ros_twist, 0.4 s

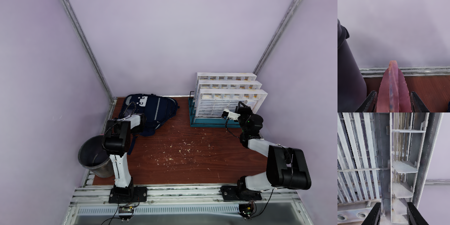R 435 -356 236, 100 -6 0, 0 0 100, 33. L 339 427 118, 4 96 -28, 100 -5 0, 41. Camera -116 77 861, 63 0 -78, -1 -100 -1

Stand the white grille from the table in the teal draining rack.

right_twist: {linear: {x: -0.028, y: 0.001, z: 0.003}, angular: {x: 0.00, y: 0.00, z: 0.00}}
right_gripper: {position: 0.034}
left_twist: {linear: {x: 0.000, y: 0.000, z: 0.000}, angular: {x: 0.00, y: 0.00, z: 0.00}}
left_gripper: {position: 0.042}
